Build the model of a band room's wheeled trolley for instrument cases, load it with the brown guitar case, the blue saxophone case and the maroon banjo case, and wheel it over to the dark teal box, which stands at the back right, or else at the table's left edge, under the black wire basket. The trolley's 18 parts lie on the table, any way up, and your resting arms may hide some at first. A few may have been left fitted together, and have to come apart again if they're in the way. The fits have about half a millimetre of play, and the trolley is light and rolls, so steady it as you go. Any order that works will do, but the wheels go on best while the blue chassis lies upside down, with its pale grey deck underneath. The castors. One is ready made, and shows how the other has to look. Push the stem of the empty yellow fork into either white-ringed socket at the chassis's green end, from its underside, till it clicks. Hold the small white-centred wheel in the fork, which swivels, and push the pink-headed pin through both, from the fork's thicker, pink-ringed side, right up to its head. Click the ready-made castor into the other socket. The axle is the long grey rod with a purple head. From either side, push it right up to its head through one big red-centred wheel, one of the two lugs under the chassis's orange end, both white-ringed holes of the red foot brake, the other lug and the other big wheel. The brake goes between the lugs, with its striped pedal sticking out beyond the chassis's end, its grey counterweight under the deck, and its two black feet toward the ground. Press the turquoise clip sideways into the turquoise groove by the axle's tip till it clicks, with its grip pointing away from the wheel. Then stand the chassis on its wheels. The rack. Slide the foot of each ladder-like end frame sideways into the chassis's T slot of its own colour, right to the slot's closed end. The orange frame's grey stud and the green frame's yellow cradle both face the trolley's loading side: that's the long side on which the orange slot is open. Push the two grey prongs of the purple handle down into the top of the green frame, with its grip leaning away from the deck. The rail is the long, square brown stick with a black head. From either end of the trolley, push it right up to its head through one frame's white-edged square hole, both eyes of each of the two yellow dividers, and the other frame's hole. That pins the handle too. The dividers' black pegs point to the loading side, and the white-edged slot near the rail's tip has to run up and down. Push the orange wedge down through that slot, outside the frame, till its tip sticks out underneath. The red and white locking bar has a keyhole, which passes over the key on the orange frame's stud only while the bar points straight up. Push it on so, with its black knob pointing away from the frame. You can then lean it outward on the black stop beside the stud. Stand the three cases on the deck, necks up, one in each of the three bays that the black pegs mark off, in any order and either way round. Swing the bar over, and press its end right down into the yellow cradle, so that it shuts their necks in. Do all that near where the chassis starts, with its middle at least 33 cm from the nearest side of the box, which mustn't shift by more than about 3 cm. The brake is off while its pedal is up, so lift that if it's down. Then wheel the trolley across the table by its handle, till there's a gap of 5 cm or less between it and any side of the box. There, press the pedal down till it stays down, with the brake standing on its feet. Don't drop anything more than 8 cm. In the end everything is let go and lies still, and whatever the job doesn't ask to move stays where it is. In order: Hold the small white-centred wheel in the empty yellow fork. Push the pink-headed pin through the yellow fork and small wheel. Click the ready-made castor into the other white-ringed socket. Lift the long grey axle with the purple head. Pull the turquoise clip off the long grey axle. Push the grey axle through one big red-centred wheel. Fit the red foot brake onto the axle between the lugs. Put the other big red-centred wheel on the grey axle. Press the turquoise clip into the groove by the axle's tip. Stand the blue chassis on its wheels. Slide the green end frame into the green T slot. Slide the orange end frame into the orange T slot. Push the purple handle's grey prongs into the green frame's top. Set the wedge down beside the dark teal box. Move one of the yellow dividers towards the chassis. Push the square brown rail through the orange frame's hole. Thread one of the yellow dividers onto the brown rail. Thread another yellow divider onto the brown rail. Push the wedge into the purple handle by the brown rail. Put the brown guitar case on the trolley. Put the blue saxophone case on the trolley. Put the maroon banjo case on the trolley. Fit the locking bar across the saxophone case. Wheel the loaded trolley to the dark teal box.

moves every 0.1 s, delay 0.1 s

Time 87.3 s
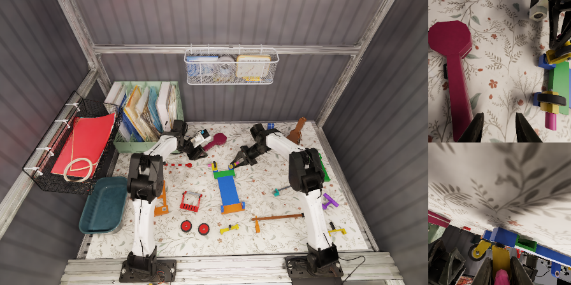C551 R521715384428568486547532418030 L485709398566572522542489410034

hold
hold
hold
R504493495498499500500
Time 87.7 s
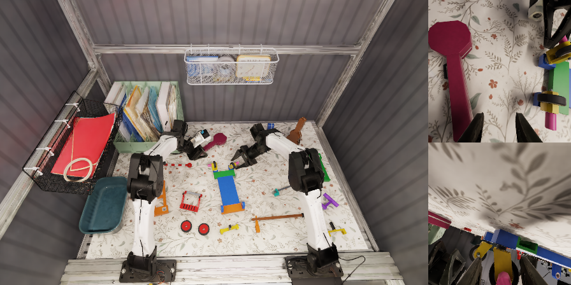C551 R521715385429569486547532418040 L485709398566572522542489410034

R508487491496498500500
R512478493497498500500
R514468497499499501500
R512465500504498501500
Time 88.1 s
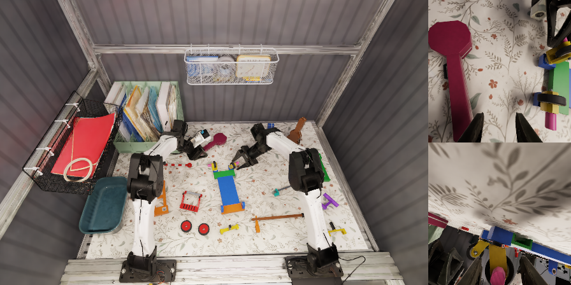C551 R523714384429569484548530418040 L485709398566572522542489410034

R509464499507496501500
R501464494511493501500
R496461492515490501500
R494458488519487500500
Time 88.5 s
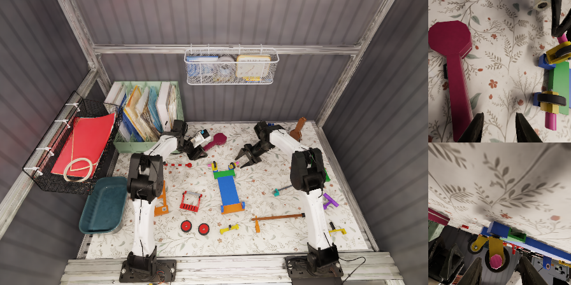C551 R526712385431570484551532420040 L485709398566572522542489410034

R492458483521484500500
R494463481522482499500
R498468483523480499500
R505474487523480499490
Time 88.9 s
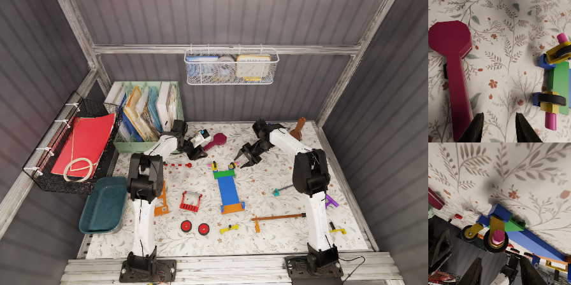C551 R525707380435574485563542435040 L485709398566572522542489410034

R509477489524479499490
R511478490524478499495
R511477491524477499500
R512476492524477499500
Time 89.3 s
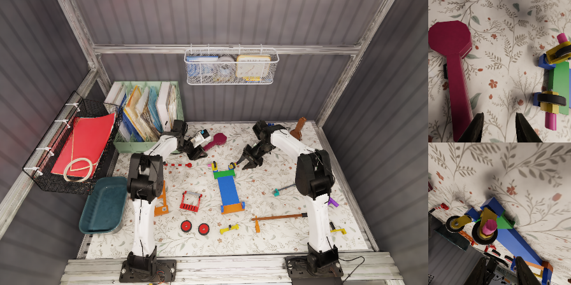C551 R528707377440579485576549457030 L485709398566572522542489410034

R513477491524477498500
R514478490523477498500
R514478490523476498500
R514478491522476498500
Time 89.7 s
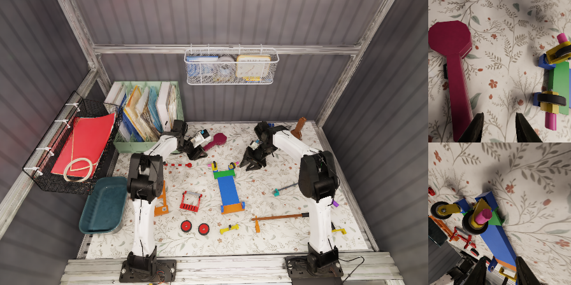C551 R532707374446583487584551483030 L485709398566572522542489410034

R514478492522475498500
R514479491521475498500
R514479490520475498500
R515480489519475497500
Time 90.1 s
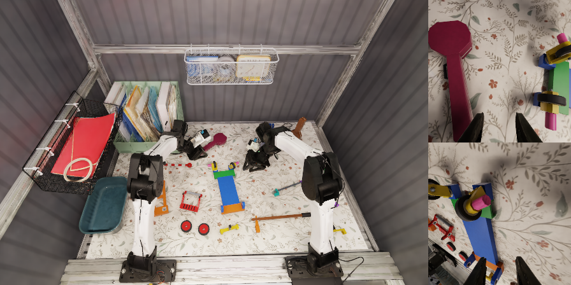C551 R535707371453587488587549511031 L485709398566572522542489410034

R515479489519475497500
R515480489519474497500
R516480488518474497500
R516480489517474497500
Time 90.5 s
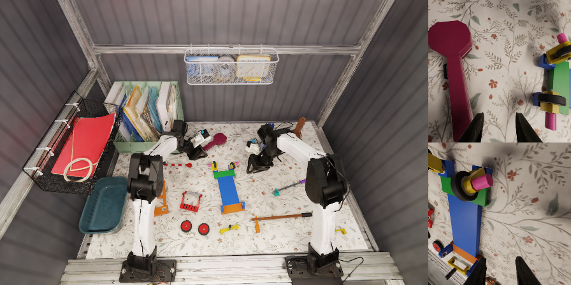C551 R539707369459590489584542534031 L485709398566572522542489410034

R516481489517474497500
R517482489516474497500
R517482488515474497500
R517482489515473497500
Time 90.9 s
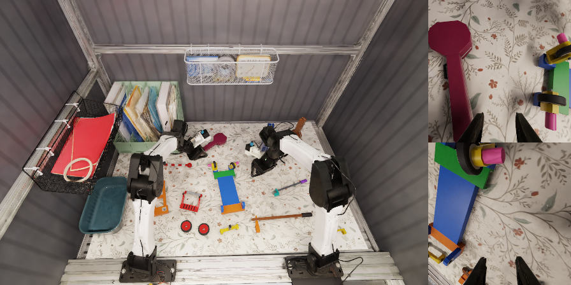C551 R544707366465593490574533558031 L485709398566572522542489410034

R516482488515473497500
R516482488514473496500
R516483488514473496500
R516483489513473496500
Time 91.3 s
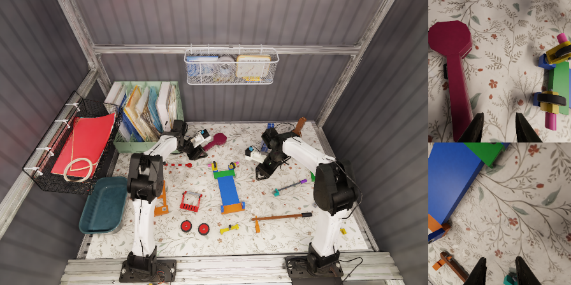C551 R549707363473596492556522580031 L485709398566572522542489410034

R517484487512473496500
R517484488512473496500
R517484487511472496500
R517485487510472496500
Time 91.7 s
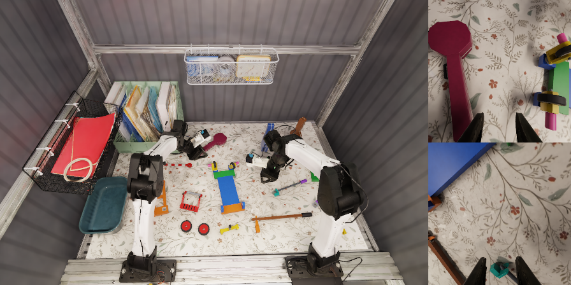C551 R553707359480598493537514592031 L485709398566572522542489410034

R517485488510472496500
R517486487509472496500
R517486488509471496500
R520489492509471496500
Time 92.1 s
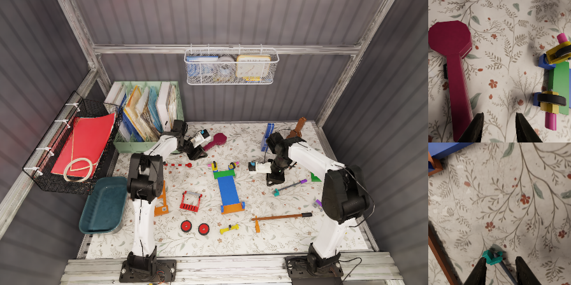C551 R558707356488599495509506599031 L485709398566572522542489410034

R523492495509471495500
R527496498509472495500
R527498500508475496500
R524497501507478497500
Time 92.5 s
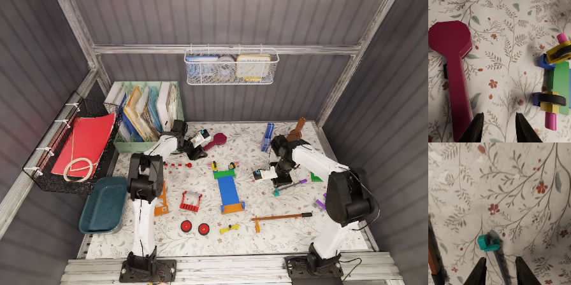C551 R566710355494600496484503599031 L485709398566572522542489410034

R520495501506484498500
R515493499504488499500
R512493497503492500500
R510492496503494500500
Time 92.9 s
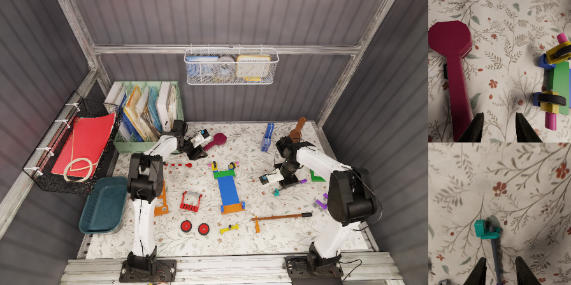C551 R572712356497600498471501596031 L485709398566572522542489410034

R509493495502495500500
R508493494502496500500
R509493495502496500500
R508493494502497500500
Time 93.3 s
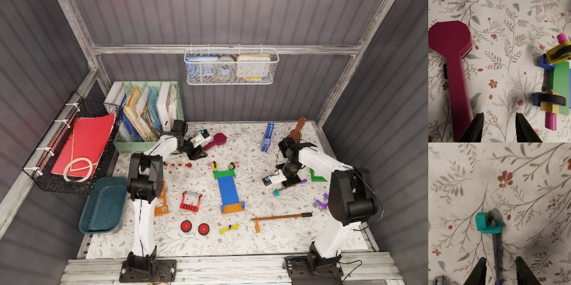C551 R575713356499600498468502595031 L485709398566572522542489410034

R505491495
R502490495
R500489496
R500489495
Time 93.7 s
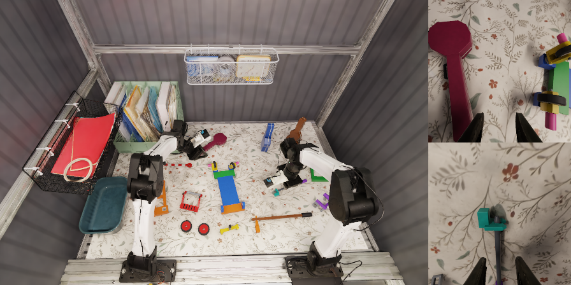C551 R576714356499600498467502594031 L485709398566572522542489410034

R500489495
R500490495
R500492497
R500497496
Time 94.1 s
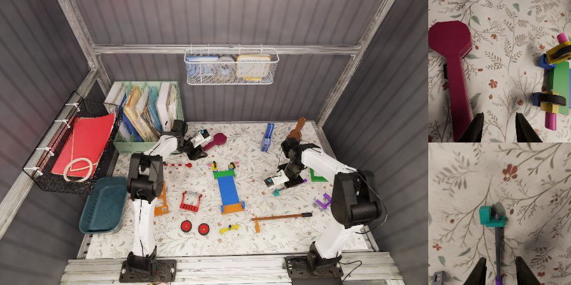C551 R576711356499600501466499594031 L485709398566572522542489410034

R500500496
R500501497
R500501498
hold
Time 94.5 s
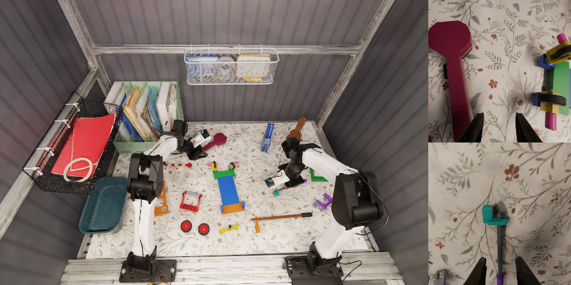C551 R576711355499600500466500594031 L485709398566572522542489410034

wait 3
R497507504501500501500
R496513508503500501500
R496519507
R496522507
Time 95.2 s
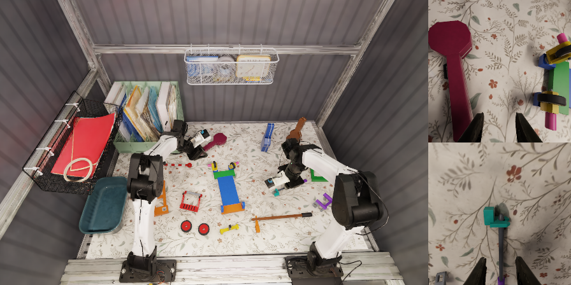C551 R576713355498600500466499594031 L485709398566572522542489410034

R496522507501500500500
R496517508
R497515507
R498513504
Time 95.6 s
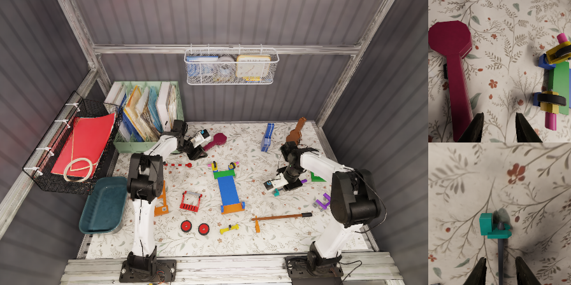C551 R576717355498600500466499594031 L485709398566572522542489410034

R498514502500501500500
R498514501499501500500
R498515502
R498514501
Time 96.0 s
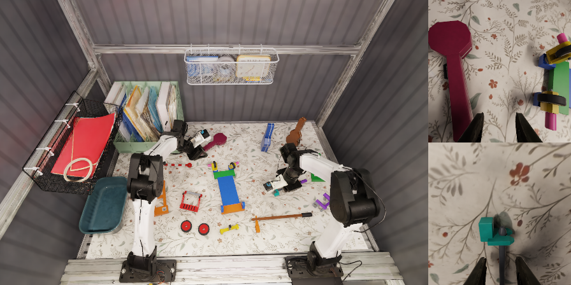C551 R576720354498600500466500594031 L485709398566572522542489410034

R498511502
R498508504
R498506504
R498506504
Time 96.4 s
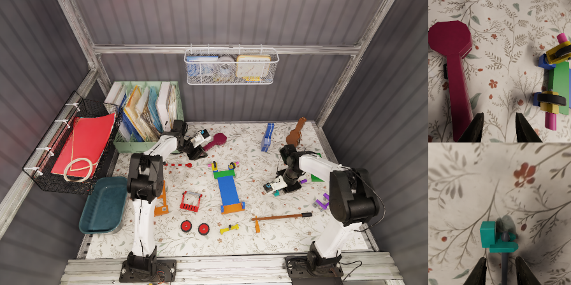C551 R576721354498600500466500594031 L485709398566572522542489410034

R498506504
R498506503
R498503502
R499500502
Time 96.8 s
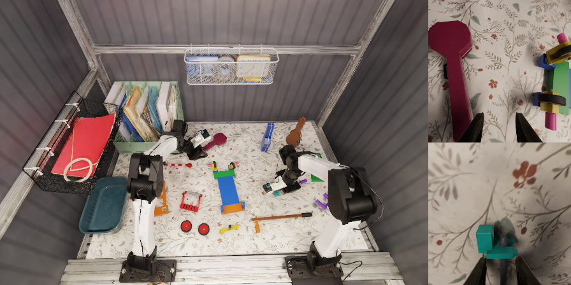C551 R576723354498600499467500594031 L485709398566572522542489410034

hold
hold
hold
R499500500499499500470
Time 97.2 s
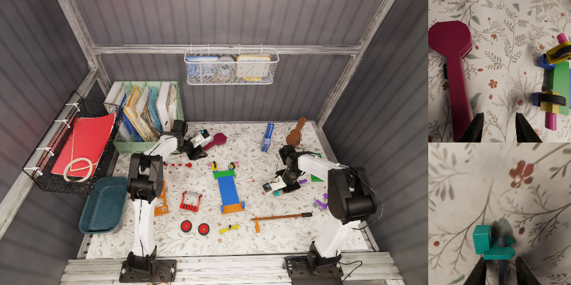C551 R576723355498600500467500594031 L485709398566572522542489410034

R499500500499499500470
R500499500499500500488
R500499500499500500494
R500499500500500500494
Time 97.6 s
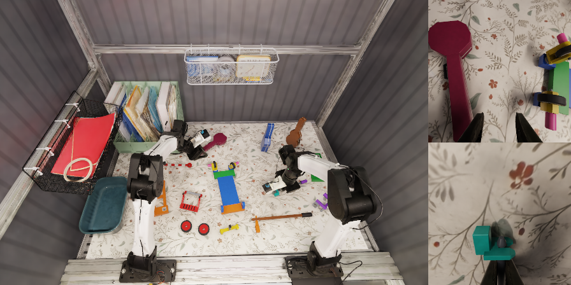C551 R576723355498600499467500594007 L485709398566572522542489410034

R500499500500500500494
hold
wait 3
R498491497498500501494 L500493502502494503500
R497483493496501502494 L499486504504489505500
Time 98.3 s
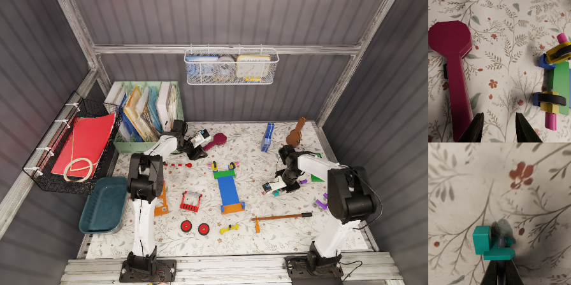C551 R576722355498600499467500594007 L485709398566572522542489410034

R490473495498503507494 L508472495506486505500
R484466496500505511494 L519457487509485504500
R475461497502507517494 L529448479511486501500
R468458499504508521494 L532447477512485498500
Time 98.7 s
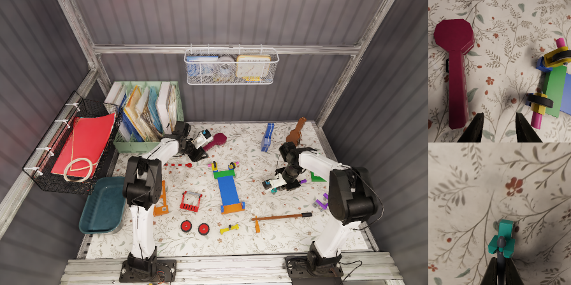C551 R573717354491600496469501595007 L488704393559575530552493415034

R463458497503509524494 L528452475511484495500
R460459495502509526494 L524458473510482494500
R459457494500508527494 L520459470510482491500
R459454494500508528494 L519458468510481489500
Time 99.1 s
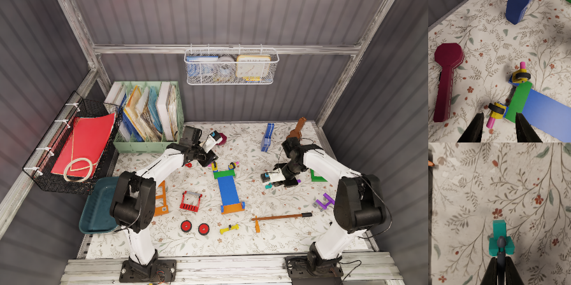C551 R562705353468595500479492597007 L499689379557569544561499421034

R462453494500507527494 L514460471510482487500
R465454493500506525494 L511462474510483486500
R471459493500505522494 L507469481508484487500
R472458496501505522494 L506473480507485486500
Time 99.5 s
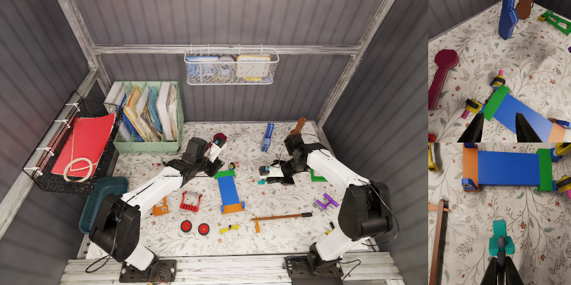C551 R552695351447585502487490599007 L504680365558560555570497429034

R473457499502505522494 L507473478507485485500
R475460501503504520494 L506476479506487486500
R474462508505505521494 L508472478506487484500
R474464514506506522494 L508470477506486483500
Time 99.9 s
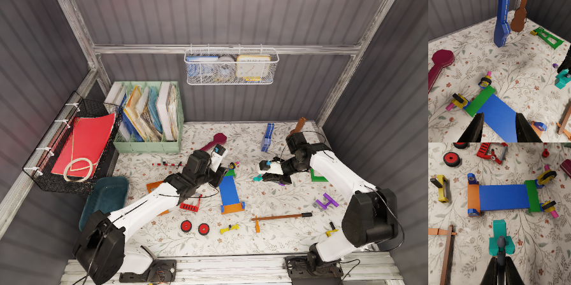C551 R546687350436576503492490599007 L507675356560553560575491434034

R477468515507506521494 L506475479505488484500
R478475515506506520494 L507477477505492485500
R478481514505506520494 L508480476504495487500
R478483516505506520494 L510482472504497488500
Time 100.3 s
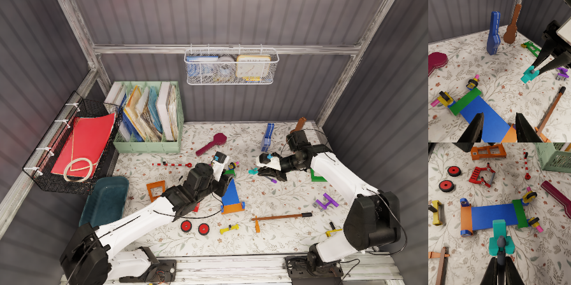C551 R540682354423563509502488599007 L511670345563543565576483438034

R483483514505505516494 L509484479503498490500
R481482513505504519494 L503487493503496493500
R478482512504504523494 L498491504503495495500
R475484505502502527494 L497494506503495496500
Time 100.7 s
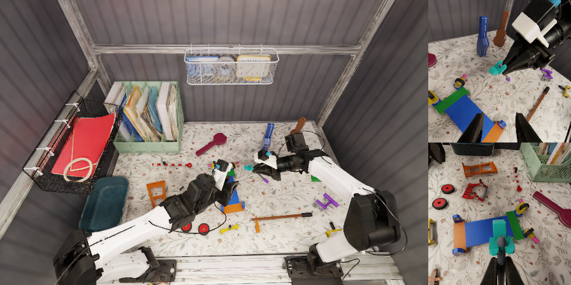C551 R535682357415552513510491599007 L514667338566539564574479436034

R475480502501500529494 L497494505503496497500
R482476504504499523494 L498494505503496497500
R488477502505498518494 L498493504503496497500
R492482499505498513494 L498494504502497497500
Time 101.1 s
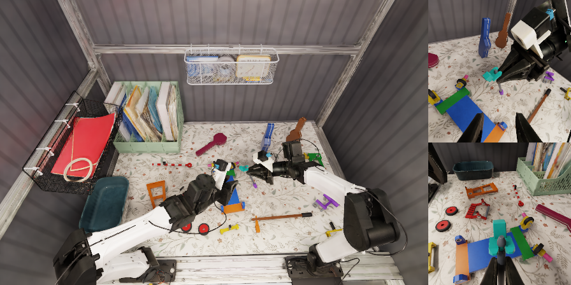C551 R529681356407534512513498599007 L513667339565538566575479437034

R494491495503498510494 L498496503501498498500
R495494493502498507494 L499497501
R496494494502498507494
R496495494503498506494
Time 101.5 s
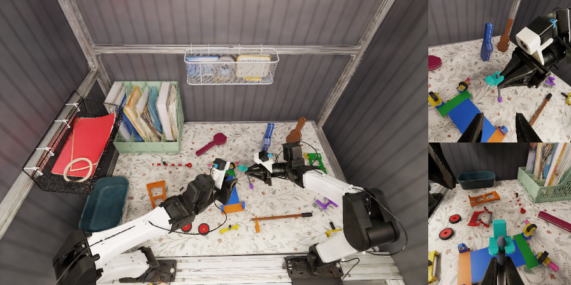C551 R528682355405529511512502599007 L513666340565535567576478439034

R496496493502498506494
R497495495503498505494
R498493498504498504494
R499493500505499504494
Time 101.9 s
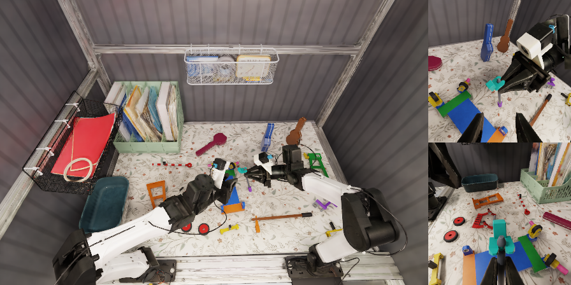C551 R527682353404526509510505599007 L513666340565535567576478439034

R499494500505499503494
R500495500505499503494
R500495500504499502494
R500496500504499502494
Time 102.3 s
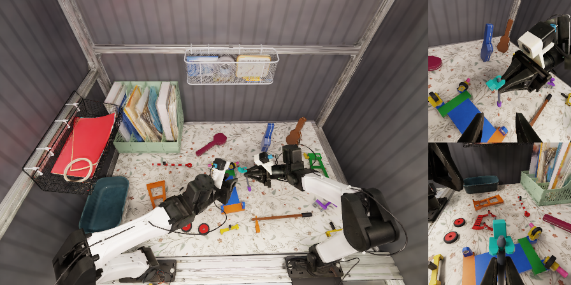C551 R527682353404525509510504599007 L513666340565535567576478439034

R500497500503500501494
R500498500
hold
R500498501
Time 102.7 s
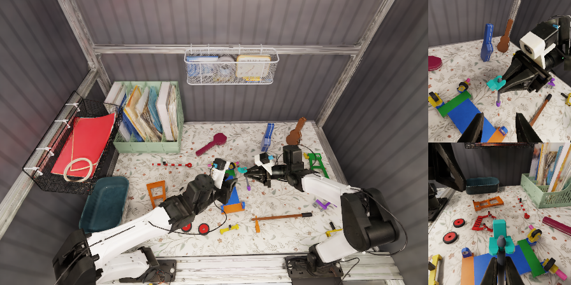C551 R527682353403524509509501600007 L513666340565535567576478439034

R500498500
hold
hold
hold
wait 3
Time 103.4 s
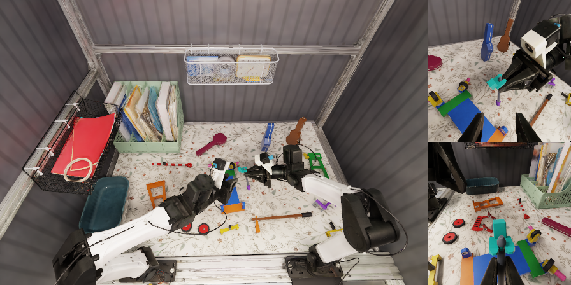C551 R527681353403523509509501600007 L513666340565536567576478439034

hold
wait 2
L505503496501508503500
L509507492502516506500
L506510495502520508500
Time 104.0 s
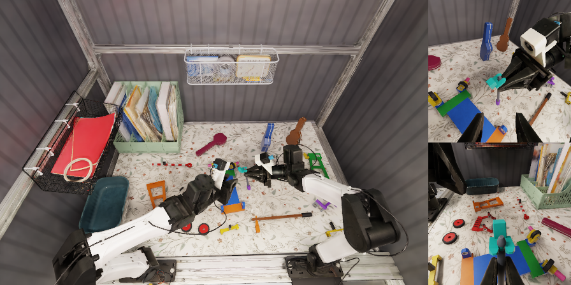C551 R527681353403523509509501600007 L514666339567537564573479435034

L501512501503521509500
L497513505503521509500
L497512505503523508500
L499508503504523506500
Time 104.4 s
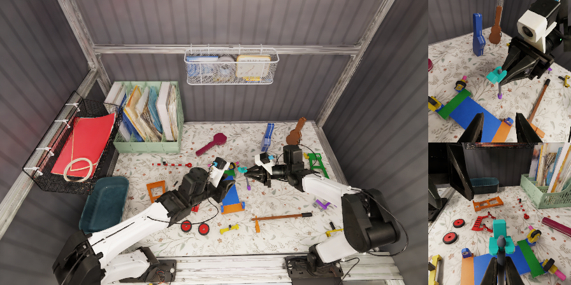C551 R527681353403524509509501600007 L510671341573542553564485424034

L500502502504524505500
L504496502506524502500
L505493503506524501500
L506495503506524500500
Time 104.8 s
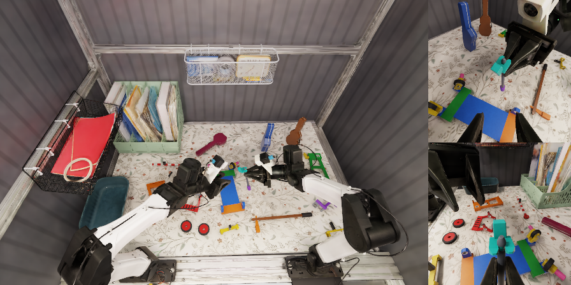C551 R527681353403524509510501600007 L508674344580545540550488414034

L508495503506524499500
L508494504506523497500
L507494505506523496500
L505493506505520495500
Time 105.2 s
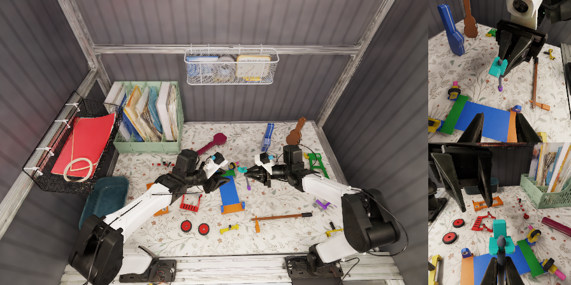C551 R527681353403524509510501600007 L509675347586544526533491406034

L504492507505519495500
L503492506505516494500
L503492507505514494500
L504492506504512494500
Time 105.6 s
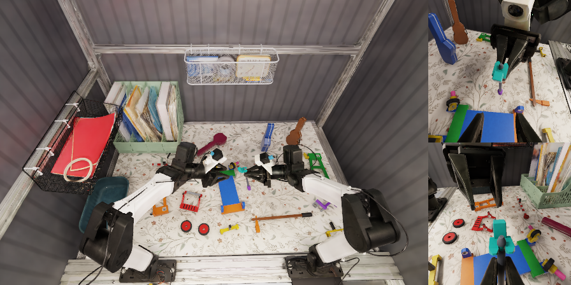C551 R527681353403524509510501600007 L509674350591539516520493402034

L506491506504511494500
L509490506504510494500
L511490505503509494500
L512490505503508494500
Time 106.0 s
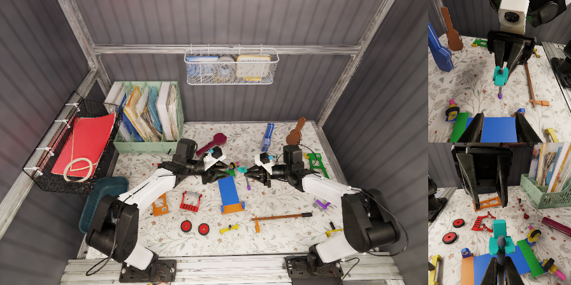C551 R527681353403524509510501600007 L510674351593536510513494401034

L512490504504508494500
L513490504504508495500
L513491504504507495500
L514492504504507496500
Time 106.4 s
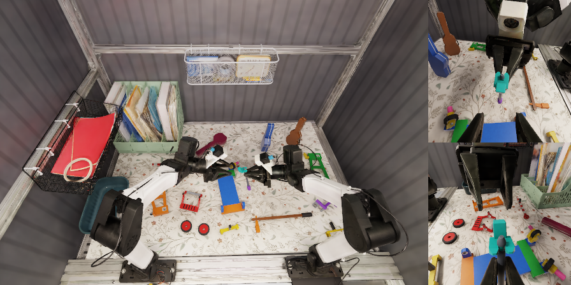C551 R527681353403524509510501600007 L512673353594533507509494401034

L513494502503506496500
L510494502503505497500
L507494502502504497500
L506494502502504497500
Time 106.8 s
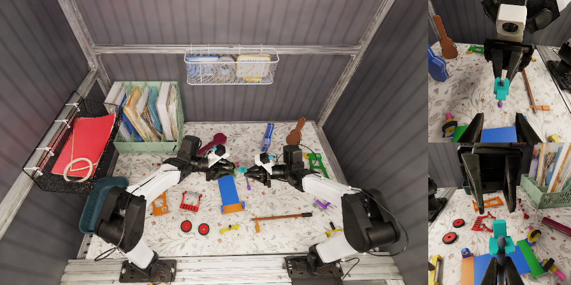C551 R527681353403524509510501600007 L514673353595532504506495400034

L506494502502504497500
L506495502502504497500
L505496501502503498500
L503497500
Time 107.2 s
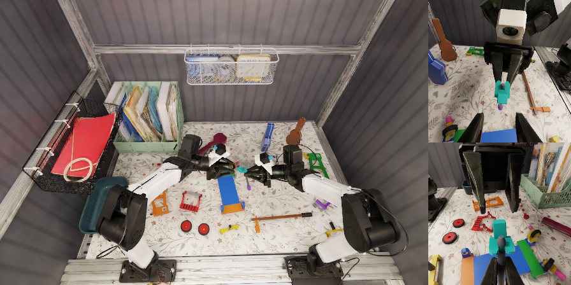C551 R527681353403524509510501600007 L515672354595530503504495400034

L501498499
hold
hold
hold
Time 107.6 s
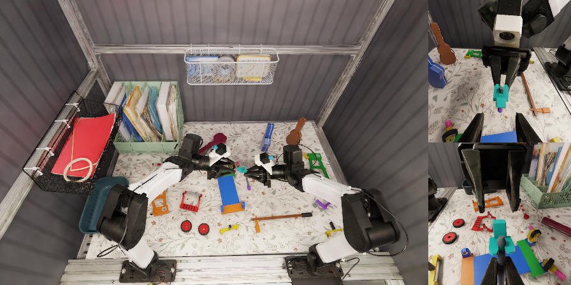C551 R527681353403524509510501600007 L516671353596529501503497400034

L504501502
L507501503
L511503503
L512504502
L511504503499499500500
